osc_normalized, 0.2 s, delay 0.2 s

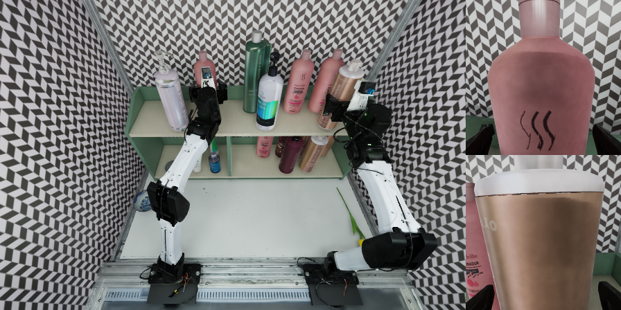R 471 -311 504, 99 0 12, 0 -100 -1, 93. L 572 174 500, 97 19 14, 19 -98 0, 94. Camera -110 65 899, 63 1 -78, 0 -100 -1

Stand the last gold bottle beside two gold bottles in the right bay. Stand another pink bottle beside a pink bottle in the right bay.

[0.033, -0.001, 0.004, 0.000, 0.000, 0.000, -1.00, 0.034, 0.006, 0.001, 0.000, 0.000, 0.000, -1.00]
